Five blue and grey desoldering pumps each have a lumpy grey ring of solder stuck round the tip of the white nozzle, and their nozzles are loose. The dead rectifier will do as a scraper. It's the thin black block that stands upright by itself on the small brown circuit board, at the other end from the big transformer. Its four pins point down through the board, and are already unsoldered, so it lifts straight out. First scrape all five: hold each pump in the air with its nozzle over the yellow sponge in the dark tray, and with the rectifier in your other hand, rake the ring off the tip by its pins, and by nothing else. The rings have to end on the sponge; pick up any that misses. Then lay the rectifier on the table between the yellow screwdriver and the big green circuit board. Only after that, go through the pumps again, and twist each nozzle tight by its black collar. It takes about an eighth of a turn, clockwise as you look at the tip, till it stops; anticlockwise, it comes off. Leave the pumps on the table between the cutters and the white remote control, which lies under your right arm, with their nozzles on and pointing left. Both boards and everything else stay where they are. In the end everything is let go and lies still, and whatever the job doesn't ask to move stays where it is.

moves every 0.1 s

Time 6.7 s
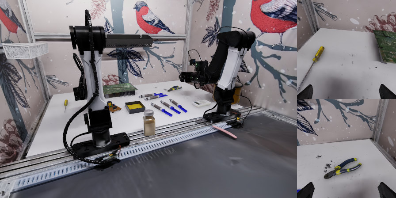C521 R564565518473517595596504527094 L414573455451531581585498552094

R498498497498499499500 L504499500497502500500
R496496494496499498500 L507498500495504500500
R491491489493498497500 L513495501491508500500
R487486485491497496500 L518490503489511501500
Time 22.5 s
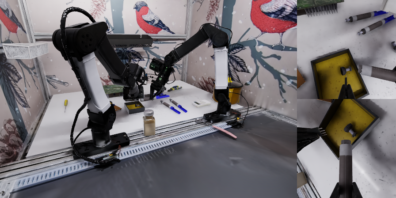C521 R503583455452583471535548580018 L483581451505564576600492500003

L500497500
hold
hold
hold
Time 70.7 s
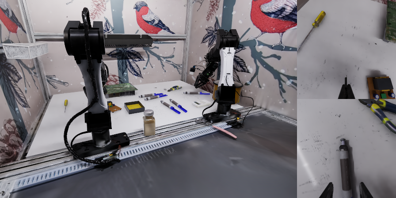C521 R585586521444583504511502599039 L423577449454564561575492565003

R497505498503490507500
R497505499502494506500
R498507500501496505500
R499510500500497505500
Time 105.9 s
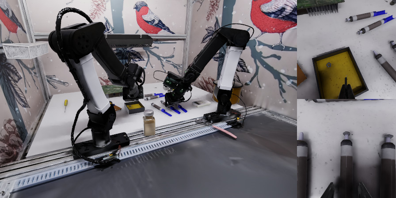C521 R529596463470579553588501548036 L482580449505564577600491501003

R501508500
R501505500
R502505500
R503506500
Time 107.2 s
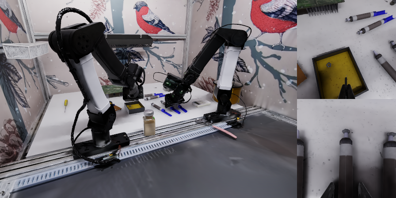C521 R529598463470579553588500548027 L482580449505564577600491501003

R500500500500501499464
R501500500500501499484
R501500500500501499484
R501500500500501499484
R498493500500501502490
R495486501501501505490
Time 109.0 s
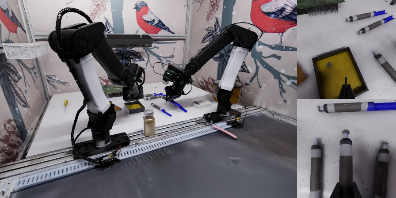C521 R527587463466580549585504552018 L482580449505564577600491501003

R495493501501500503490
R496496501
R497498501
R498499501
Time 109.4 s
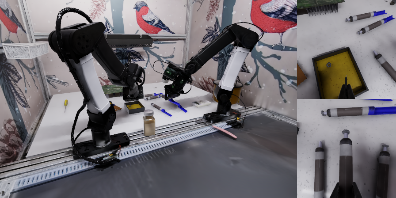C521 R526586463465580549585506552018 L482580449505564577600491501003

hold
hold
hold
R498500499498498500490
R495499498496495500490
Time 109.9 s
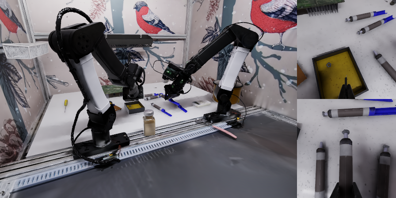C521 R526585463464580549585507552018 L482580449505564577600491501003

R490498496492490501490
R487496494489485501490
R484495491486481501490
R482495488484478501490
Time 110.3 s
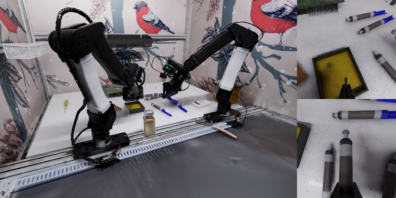C521 R522583464457582537579514560018 L482580449505564577600491501003

R481496485483476500490
R482499483482474499490
R484503480481473498490
R485503479481473498490
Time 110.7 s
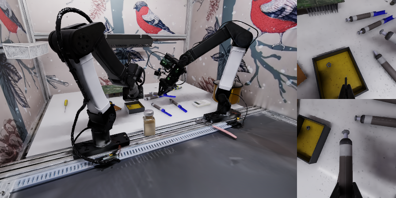C521 R515580463450585516565525572018 L482580449505564577600491501003

R486502478480473499490
R486500478480473500490
R486501478480474500490
R487502476481475500490
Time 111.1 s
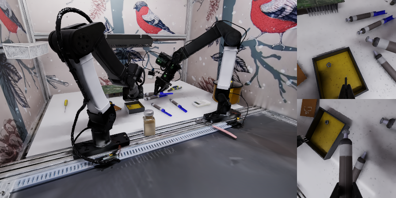C521 R509578462448585493548536580018 L482580449505564577600491501003

R488507475483479499490 L500501500
R490510475485484499490 L501501501
R494510478488488499490
R496510480491492499490 L502502502
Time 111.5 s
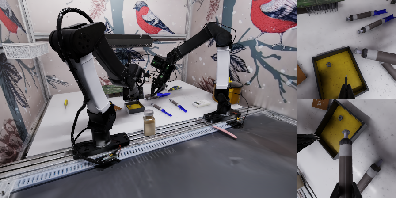C521 R505580458450584478538544582018 L482581449505565576600492501003

R497509483493494499490 L502501503
R496509484494496499490 L503501504
R495509484495496499490 L502499504
R495507484495497499490 L503499505
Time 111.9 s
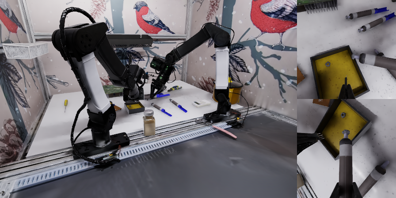C521 R504582456451584476536545582018 L483582450505565576600492501003

R496506485495497500490 L504499507
R497506486495498499490 L505500507
R498506486495499499490 L505499508
R499506487495499498490 L504495507
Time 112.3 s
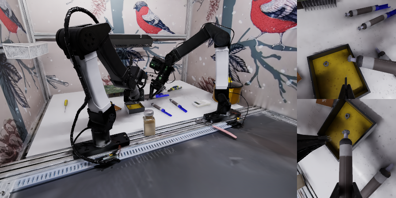C521 R502581455450583476535545582018 L483584450504566575600493500003

R500507488495499498490 L503493507503499499498
R502507490495499498490 L503491507503499499498
R502507490495499498490 L502492506
R502507490495499498490 L502492506
R502507490495499498490 L502492506
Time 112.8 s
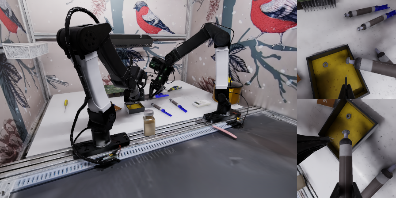C521 R502581455450583475535546582018 L484584450505565575600493500003

R502507490495499498490 L502493506
R502506492496499498490 L501495504
R503504495 L500498502
R503502497
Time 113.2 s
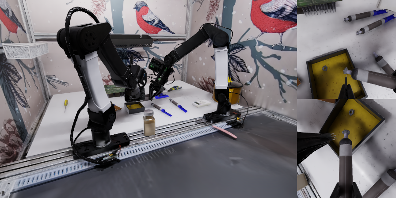C521 R502583453451583472535548581018 L484583452504564577600492501003

R503502498
R503502499
R503502499
R502501499
R502501500
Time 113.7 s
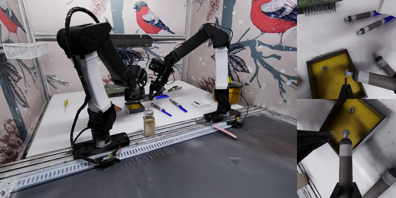C521 R502583452452583471535548580018 L484582452504564577600492501003

hold
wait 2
L501502501
L502503502
L503505503
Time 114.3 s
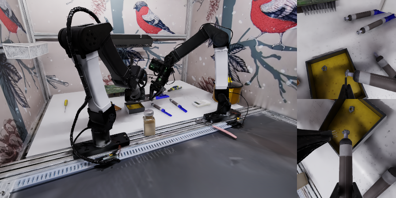C521 R503583452452583471535548580018 L484583452504565576600492501003

L503504504
L503502504
L503499503
L502498502
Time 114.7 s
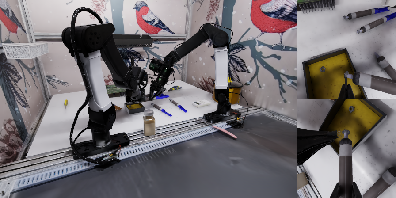C521 R503583452452583471535548580018 L485585453504565576600492501003

L502499501
hold
L501500501
L501501501
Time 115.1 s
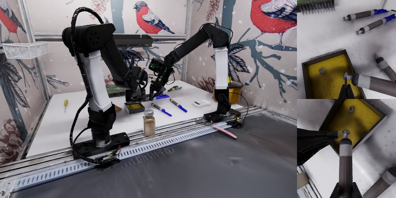C521 R503583452452583471535548580018 L485584453504564577600492501003

hold
L501501501
L501501502
L501501502
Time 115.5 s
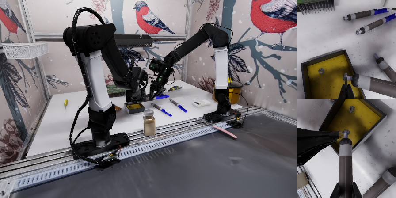C521 R503583452452583471535548580018 L485585454504564576600492501003

L502501502
L502501502
L501501503
L501501502
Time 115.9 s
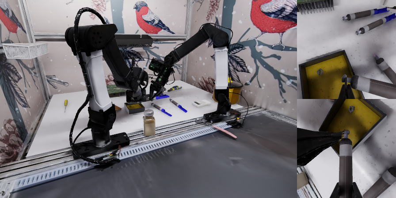C521 R503583452452583471535548580018 L486585454504564576600492501003

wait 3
L498500501
L495501501500499501498
L492502502
L491503502500498502498
L488504503499497503498
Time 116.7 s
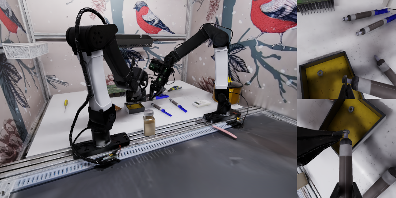C521 R502583452452583471535548580018 L485586455504564577600492502003

L486504503499497504498
L483503503499496504498
L482502502499497505498
L484502502499498505498
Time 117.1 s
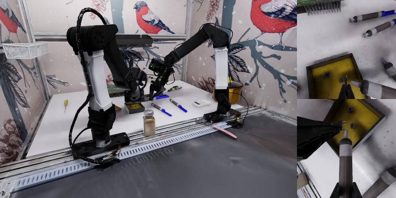C521 R502583453452583472535548580018 L482586456500564577600493505003

L485502501499498505498
L488502500499499504498
L489502500499499504498
L488502500498498504498
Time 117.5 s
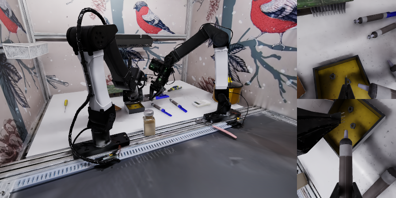C521 R503583453452583472535548580018 L479586457497564577600495507003

L489502500498498504498
L488502500498498504498
L487503499498499505498
L488504498497499505498
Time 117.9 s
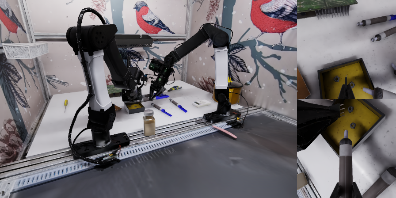C521 R503583453452583472535548580018 L477585458495563577599496510003

L491504498497500504498
L493504497497500503498
L494504497497500503498
L495505496497500503498
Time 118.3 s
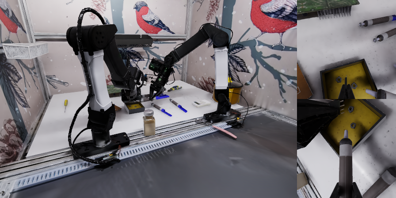C521 R503583452452583471535548580018 L476585458494563577599497510003

L495504497497500503498
L495504497498500503498
L496502498
L498501499
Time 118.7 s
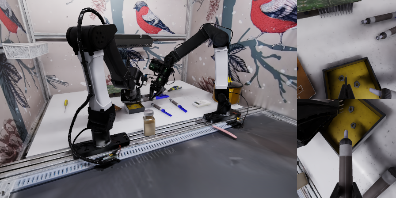C521 R503583452452583471535548580018 L475586457493565576600500510003

hold
hold
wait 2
R504498499 L499498497500502498498
R509495498 L498497495500504496498
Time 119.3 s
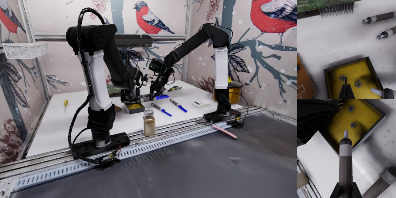C521 R503584452453583471535548580018 L475586457492565576599500510003

R516493498502502500490 L500494491501507494498
R520488499505504501490 L504494486501509493498
R521487503509509501490 L510495483500510493498
R520490509513514500490 L513495483499509494498
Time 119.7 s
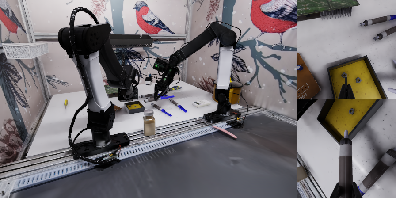C521 R510582450452584475539546580018 L474583455499563578600495505003

R518497515516518499490 L517497483498507496498
R515500519518521498490 L519500482498505497498
R513501521520522498490 L520502481497504498498
R512499524521523499490 L517502482497502498499
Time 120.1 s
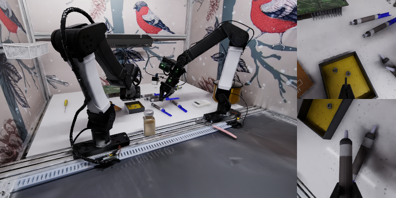C521 R518584452454589494553533578018 L479580452505563577600493499003

R512498525521524500490 L512501484
R513497526522525500490 L510501486
R513496526522525500490 L506501490
R513496526522525501490 L503501493
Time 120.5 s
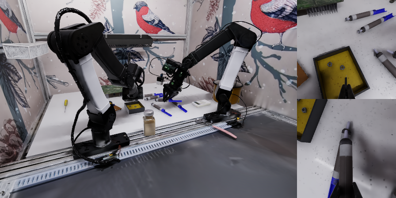C521 R523586455459590517568518571018 L482580449505564576600494499003

R514495527522525501490 L501501496
R515495527522526501490 L502500496
R513496526521524502490 L503499497
R511499524520522502490 L503499497
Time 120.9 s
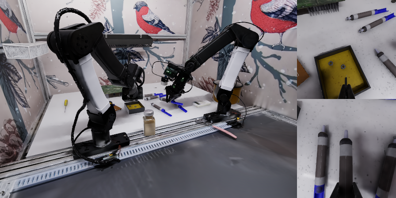C521 R528588459467586538581505558018 L482580448504564576600493500003

R508506521516517503490 L502500497
R504510517513513503490 L501501497
R501507514510509503490 L500502498
R497505511508507503490 L500503498
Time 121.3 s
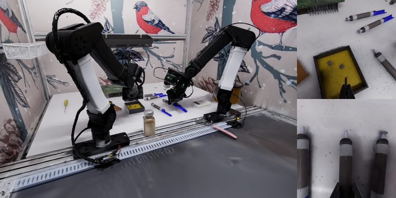C521 R531593462472583548586500551018 L482580448505564577600492501003

R494502510507505504490 L500502499
R495504509506504503490
R497504507506503502490
R496503507506503502490
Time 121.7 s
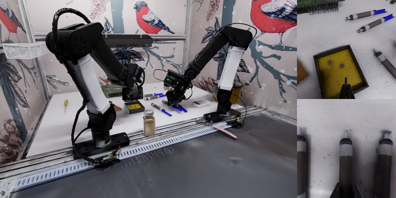C521 R531595462472583549587501549018 L482580448505564576600492501003

R496502507506503503490
R496503506506503502490
R497502506506503502490
R496501506506503502490
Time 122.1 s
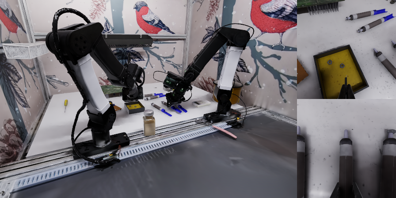C521 R530597462471582550587501549018 L482580448505564576600492501003

R498500506505503501490
R499499506504503501490
R500499505504502500490
R501499505504502500490
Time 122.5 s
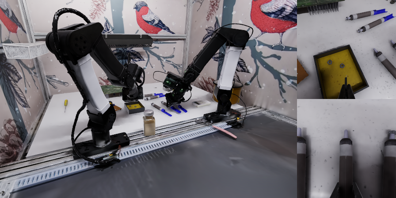C521 R529597462470581550587502549018 L482580448505564576600492501003

R501499505504502500490
R501499505504502500490
R500498504503502500490
R500498503
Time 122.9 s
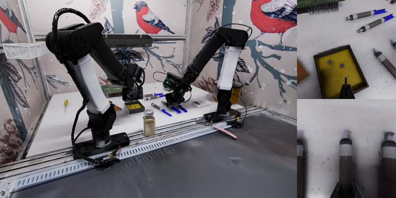C521 R530597463472580553588500548018 L482580448505564576600492501003

R499498502
hold
hold
hold
